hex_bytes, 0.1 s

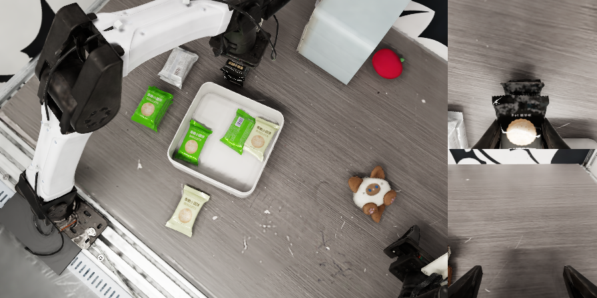R 391 710 -10, 58 49 65, 76 -2 -66, 85. L 36 703 378, 7 98 17, 90 1 -43, 37. Camera 763, 0 97 24, 100 0 0

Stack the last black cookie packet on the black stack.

800800800800800800000800800800800800800952
